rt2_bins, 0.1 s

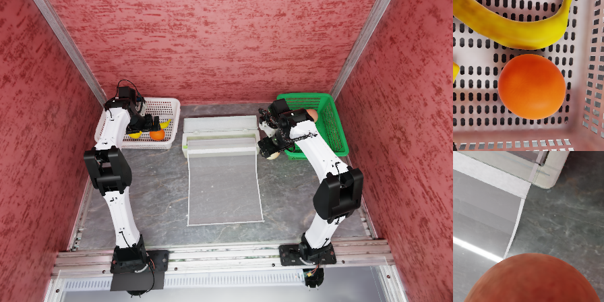R 357 -194 168, 18 12 -98, 42 -91 -3, 69. L 520 315 112, 33 -13 -94, -1 -99 14, 91. Camera -115 -1 948, 52 -2 -85, -4 -100 0

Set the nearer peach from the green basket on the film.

0 123 138 126 128 128 133 68 128 128 128 128 128 128 0
